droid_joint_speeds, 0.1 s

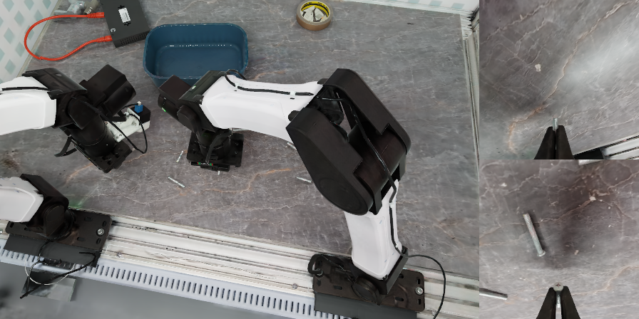R joints 61 115 80 -56 0 57, 177 14 39, 0 -3 -100, 7 -100 3, 4. L joints -27 69 34 -55 -1 5, 142 232 41, -2 1 -100, -51 -86 0, 4. Camera -112 -89 728, 41 8 -91, 18 -98 -1

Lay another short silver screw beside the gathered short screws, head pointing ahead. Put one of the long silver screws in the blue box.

[0.00, 0.02, 0.01, -0.02, 0.00, 0.00, 1.00, 0.01, -0.01, -0.02, 0.00, 0.00, 0.01, 1.00]
